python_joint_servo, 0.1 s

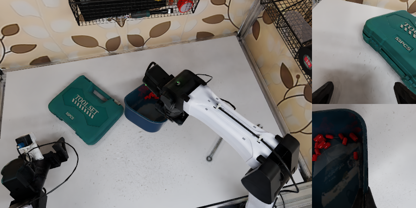R joints 31 117 108 -77 8 80, 359 -112 133, 13 -6 -99, -75 -66 -6, 3. L joints 9 88 21 32 10 -3, 361 332 52, 85 -5 -53, 4 -99 16, 94. Camera 136 -1 774, 39 -9 -92, -21 -98 1
right.servo_j([0.538, 2.036, 1.877, -1.343, 0.133, 1.393])
right.gripper.move(0.003)
left.servo_j([0.156, 1.527, 0.363, 0.564, 0.175, -0.057])
left.gripper.move(0.094)

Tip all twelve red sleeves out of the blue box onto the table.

right.servo_j([0.602, 2.008, 1.906, -1.422, 0.019, 1.465])
right.gripper.move(0.000)
